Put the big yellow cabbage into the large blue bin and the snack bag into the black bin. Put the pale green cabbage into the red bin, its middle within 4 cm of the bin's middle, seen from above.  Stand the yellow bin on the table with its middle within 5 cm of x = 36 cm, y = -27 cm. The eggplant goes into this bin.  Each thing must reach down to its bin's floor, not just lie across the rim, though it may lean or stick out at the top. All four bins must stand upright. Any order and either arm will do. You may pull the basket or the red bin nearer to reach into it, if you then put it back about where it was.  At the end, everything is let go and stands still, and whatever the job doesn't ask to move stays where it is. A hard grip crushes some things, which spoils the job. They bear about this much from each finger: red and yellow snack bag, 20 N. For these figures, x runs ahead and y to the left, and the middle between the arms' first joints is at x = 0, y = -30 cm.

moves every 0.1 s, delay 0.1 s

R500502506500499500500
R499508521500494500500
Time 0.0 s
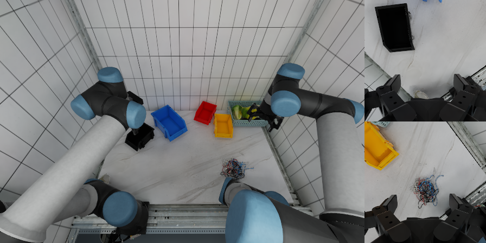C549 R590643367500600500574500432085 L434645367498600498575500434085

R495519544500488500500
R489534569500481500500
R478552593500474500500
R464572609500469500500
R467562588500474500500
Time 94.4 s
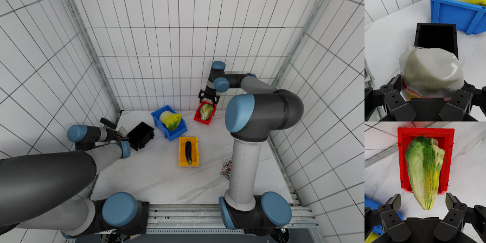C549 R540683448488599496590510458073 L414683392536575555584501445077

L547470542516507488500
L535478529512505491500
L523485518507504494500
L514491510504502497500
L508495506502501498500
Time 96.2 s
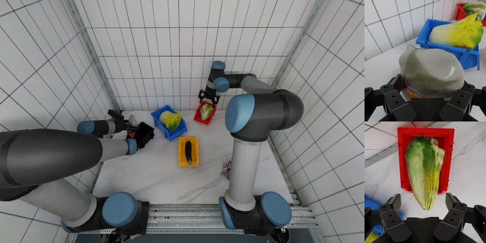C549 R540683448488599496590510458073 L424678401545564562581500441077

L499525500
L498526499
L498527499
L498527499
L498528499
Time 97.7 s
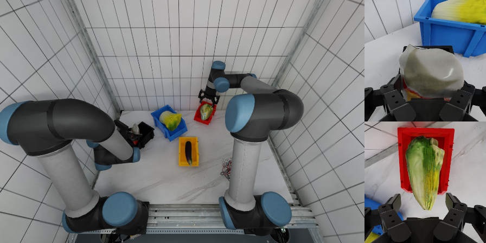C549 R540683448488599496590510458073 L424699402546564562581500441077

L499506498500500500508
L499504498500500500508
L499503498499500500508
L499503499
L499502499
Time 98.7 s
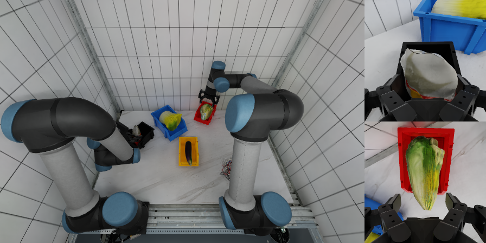C549 R540683448488599496590510458073 L424701401546565561581499441085

hold
L498495497
L495491493
L492487490
L491485487
L490484485
L491486487
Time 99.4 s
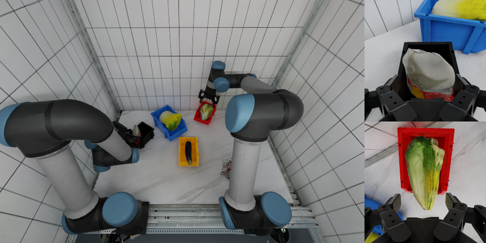C549 R540683448488599496590510458073 L421698398546564561581499441085

L491486486
L490486486
L490485485
L489484484
L489484484
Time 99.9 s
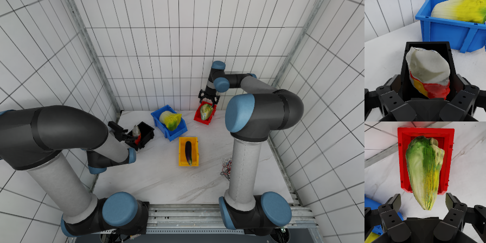C549 R540683448488599496590510458073 L419694395546564561581499441085

L491486486
L493490490
L496494493
L498496496
L499498498
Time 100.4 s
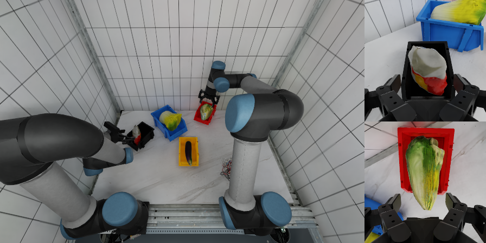C549 R540683448488599496590510458073 L416690392546564561581499441085

hold
hold
hold
hold
L500500499501500500460
L500500500500500500460
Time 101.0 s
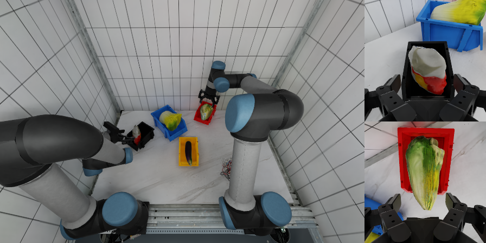C549 R540683448488599496590510458073 L416690391546564562581499441085

L500500500500500500460
hold
L500501500500500500460
L500501500500500500468
L500500500500500500479
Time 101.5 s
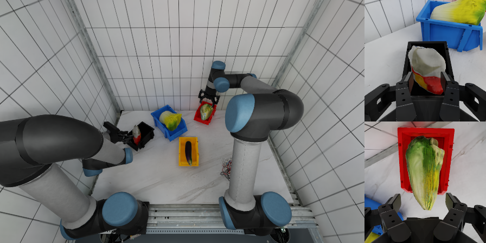C549 R540683448488599496590510458073 L416690391546564562581499441045

L500500500500500500479
L500500500500500500491
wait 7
L504502505
L508503509
L511504512
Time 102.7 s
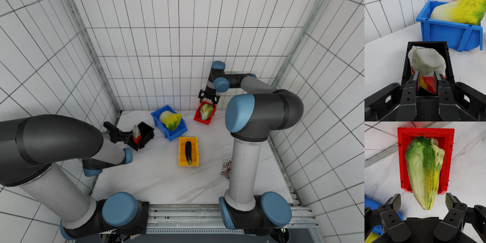C549 R540683448488599496590510458073 L417690392546564562581499441024

L512504514
L510503512
L510502512
L509502512
L509502512
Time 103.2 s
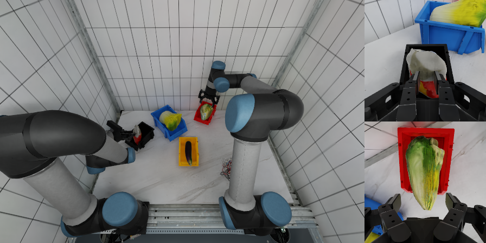C549 R540683448488599496590510458073 L420691395546564562581499441024

L509502511
L509502511
L508502510
L508502509
L506502508
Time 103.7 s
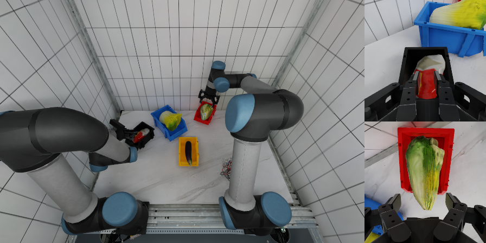C549 R540683448488599496590510458073 L422692398546564562581499441024

L505501507
L505501507
L505501507
L505501506
L504501506
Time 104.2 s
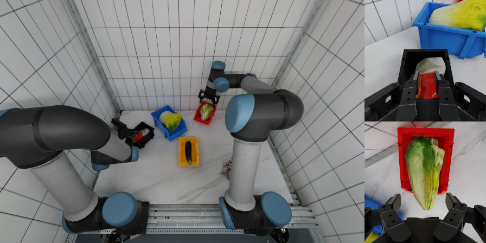C549 R540683448488599496590510458073 L424693399546564562581499441024

L504501505
L503500505
L503500505
L503500505
L503500505
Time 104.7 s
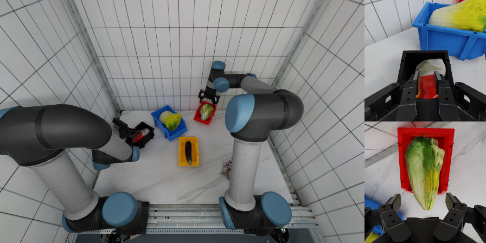C549 R540683448488599496590510458073 L425693401546564562581499441024

L503501505
L503501505
L503501504
L503500504
L503500504
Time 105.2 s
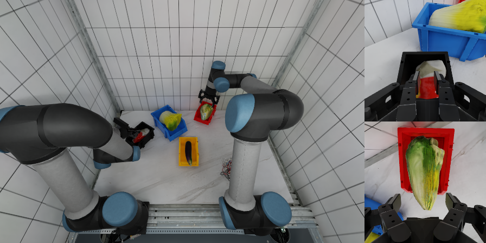C549 R540683448488599496590510458073 L426693401546564562581499441024

L503500505
L503500504
L502500503
L501500502
L501500502
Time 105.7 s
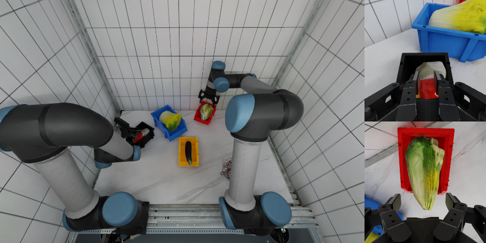C549 R540683448488599496590510458073 L427694402546564562581499441024

hold
hold
hold
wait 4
L497496496500500500540
L494492492500500500540
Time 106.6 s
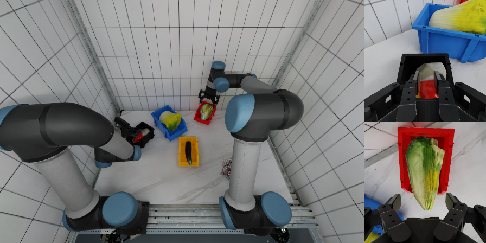C549 R540683448488599496590510458073 L427693403546564562581500441024

L492488488500500500540
L490486486500500500540
L489484484500500500540
L489484483500500500532
L489484483500500500521
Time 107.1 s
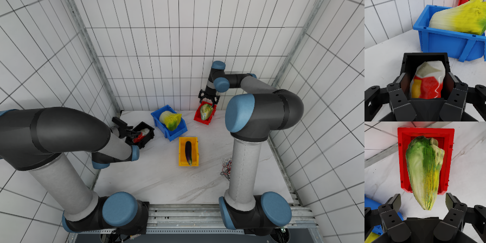C549 R540683448488599496590510458073 L424690399545564562581500441064

L489484483500500500521
L492488487500500500509
L494492491
L497495494
L498498496
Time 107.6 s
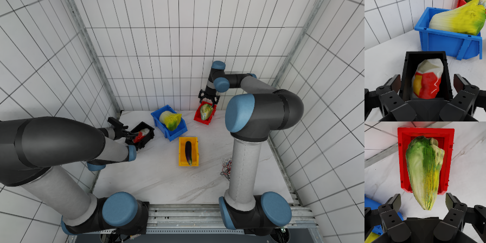C549 R540683448488599496590510458073 L422686396545564562581500441085

L499499497
L500499498
hold
hold
hold
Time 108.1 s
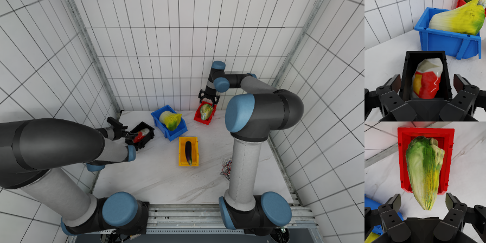C549 R540683448488599496590510458073 L421686395545564562581500441085

hold
hold
hold
hold
hold
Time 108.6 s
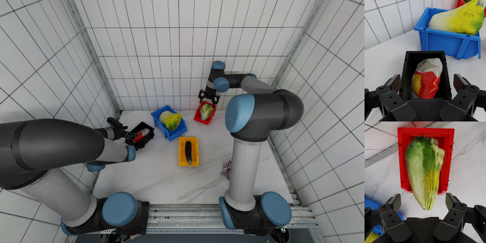C549 R540683448488599496590510458073 L421686395545564562581500441085

hold
hold
hold
hold
hold
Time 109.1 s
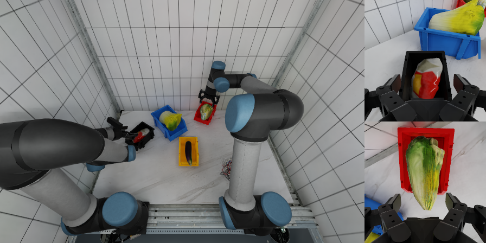C549 R540683448488599496590510458073 L421686395545564562581500441085

hold
hold
hold
hold
hold
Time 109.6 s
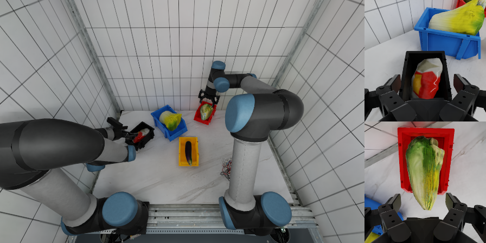C549 R540683448488599496590510458073 L421686395545564562581500441085

done
